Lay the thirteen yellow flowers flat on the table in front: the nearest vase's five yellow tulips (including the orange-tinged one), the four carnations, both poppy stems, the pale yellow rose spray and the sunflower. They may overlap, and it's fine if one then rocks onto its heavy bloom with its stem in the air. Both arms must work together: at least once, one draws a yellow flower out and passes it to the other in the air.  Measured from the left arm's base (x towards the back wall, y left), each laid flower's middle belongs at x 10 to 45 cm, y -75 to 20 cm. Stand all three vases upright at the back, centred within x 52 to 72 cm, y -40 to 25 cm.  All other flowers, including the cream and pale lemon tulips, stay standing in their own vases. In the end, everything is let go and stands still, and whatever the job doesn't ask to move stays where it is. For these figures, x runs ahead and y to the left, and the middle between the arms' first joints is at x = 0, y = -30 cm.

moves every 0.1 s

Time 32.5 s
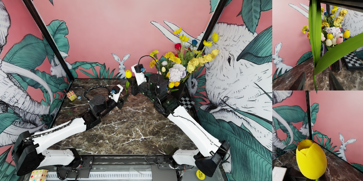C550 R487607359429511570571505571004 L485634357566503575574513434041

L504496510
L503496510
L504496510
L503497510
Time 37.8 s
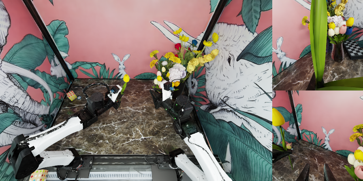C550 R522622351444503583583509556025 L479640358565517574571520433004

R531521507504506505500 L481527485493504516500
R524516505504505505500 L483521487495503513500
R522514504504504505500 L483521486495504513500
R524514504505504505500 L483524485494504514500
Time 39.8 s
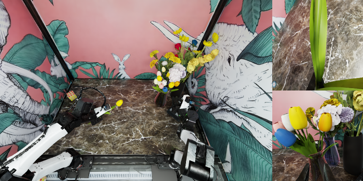C550 R565661367478494597594525523025 L447669338541575552544534417004

R508489505508505500500 L473527479490505518500
R506488502506504500500 L470529478490505519500
R504491501505503500500 L473526481491504517500
R504495501503503500500 L471529480490505518500
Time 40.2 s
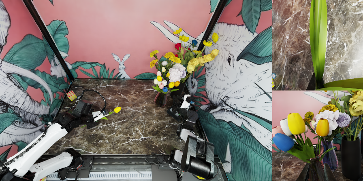C550 R567658367480489597595523522025 L440676333530585544536533413004

R504497501 L470531480490505519500
R503499501 L475527483491504517500
R502500501 L475531483490505518500
L474534484489505520500
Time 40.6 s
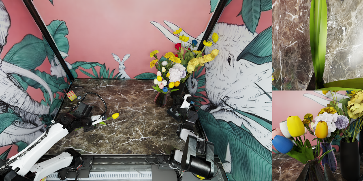C550 R567658368482487598595523520025 L433684329517591537528531409004

L478530486490504517500
L481534488491504515500
L485536491493504513500
L487540492493503512500
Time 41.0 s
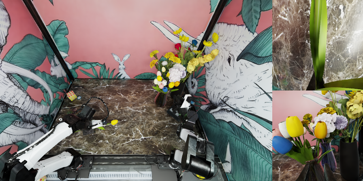C550 R568658368483487598595523520025 L427695325505596528521526406004

L492539496495503508500
L496533500499502504500
L499528502
L501523503
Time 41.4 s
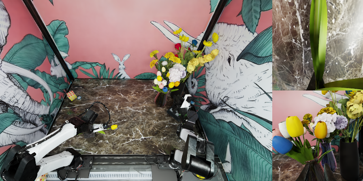C550 R568658368483487598595523520025 L426706324501597524519524405004

L502518504
L502513503
L501511502
L500511501
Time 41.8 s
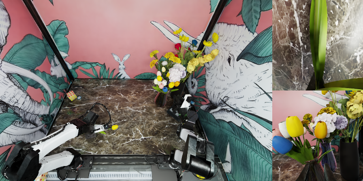C550 R568658368483487598595523520025 L426710325501597526519525405004

L499512499
L499513498
L499512498
L499511498
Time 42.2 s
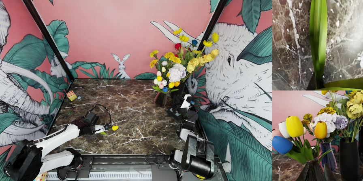C550 R568658368483487598595523520025 L426713325502596526519525405004

L499507498
L499505498
L499503497498501502525
L498504496498501502525
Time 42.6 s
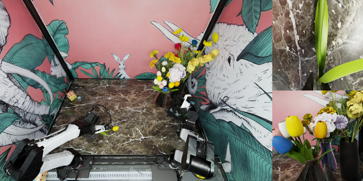C550 R568658368483487598595523520025 L427714326502596527519526405020

L498504496497501502516
L497503496497501502500
L498503496497501502500
L499501496
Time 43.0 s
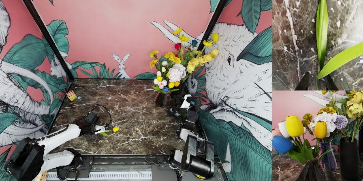C550 R568658368483487598595523520025 L426714325501597526518525405028

L499501498
hold
hold
hold
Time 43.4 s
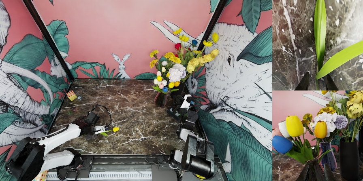C550 R568658368483487598595523520025 L426715325501597525518524405028

hold
hold
hold
R499500507499502501500 L500490498
R498501514498504503500 L501481496
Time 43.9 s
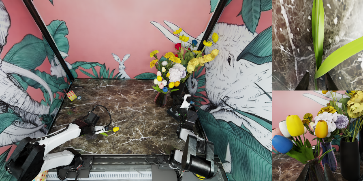C550 R566659368482488598595523520025 L426714324500597524517523404028

R499499521498505503500 L501467494502499498500
R504494525499506502500 L502456493504497496500
R507489525501506501500 L500457490503495496500
R506487526502505500500 L498463489504491492500
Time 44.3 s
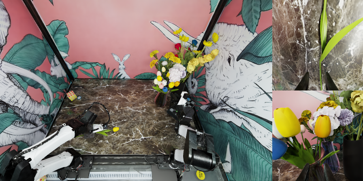C550 R565660375484491598595526518025 L427702324503595530519529406028

R504488529502504500500 L497469489505486488500
R503488531502504500500 L497473492508483484500
R503487532502504500500 L499473496509482481500
R503487529502503499500 L500476501510481480500
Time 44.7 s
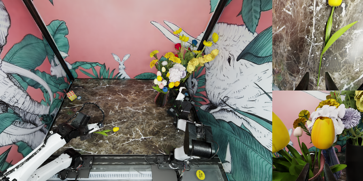C550 R564659384485491598595527517025 L425693321511591540535534413028

R503487527502503499500 L501479502510481479500
R504490518502503499495 L501482504510482479500
R504492511502503499495 L501484505510482478500
R505493505502503499494 L500486507511482478500
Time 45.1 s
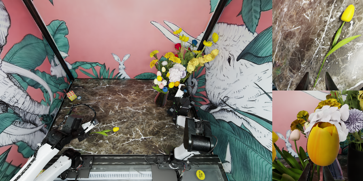C550 R564658388485491599595527516020 L423687322518583553556536425028

R505492504502503499494 L501486509512482477500
R504492504502502499494 L501485510513483477500
R504491504502502499494 L500484512514483477500
R503492504502502499495 L500483513514483477500
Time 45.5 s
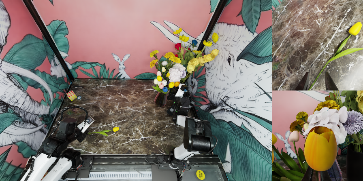C550 R564657389487490599595527515012 L421684323522573565574531441028

R502495503501501499495 L499482513515483477500
R501499501500501499495 L498480513516483476500
R500501500500500499495 L496479513516483476500
R500501500500500500495 L494479513516484477500
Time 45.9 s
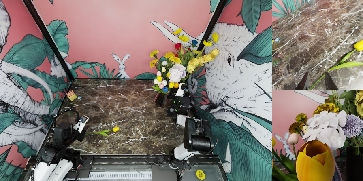C550 R565656389488489599595526515003 L419681325521560577588522458028

L495480512515486478500
L497482510513489482500
L498483509513491484500
R500500500500500500507 L498483508513492485500
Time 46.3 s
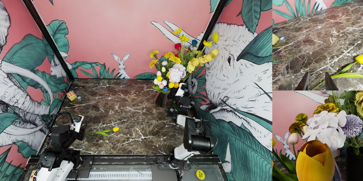C550 R565656389488489599595526515003 L417678326519550585595512471028

L496484508513491485500
L497485508511493488500
L498486507510494489500
L497486507510494489500
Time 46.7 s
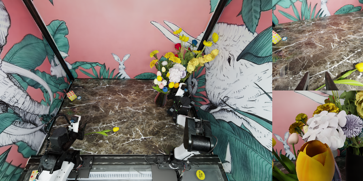C550 R565656389488489599595526515003 L416677327518543589597505478028

L497486507509495491500
L498487506508496494500
L500488506507498496500
L501489505507499496500
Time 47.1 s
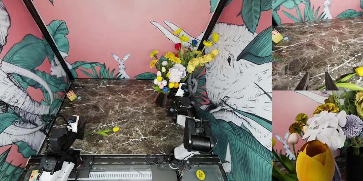C550 R565656389488489599595526515003 L415676327516541590598501482028

L500489505506499497500
L500490505506499497500
L501491504506500498500
L501493503504500498500
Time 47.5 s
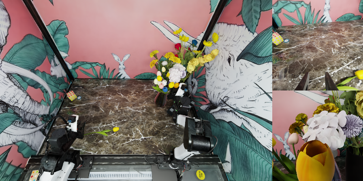C550 R565656389488489599595526515003 L415675328516537592598500482028

L500496502
L500498501
hold
L502501499
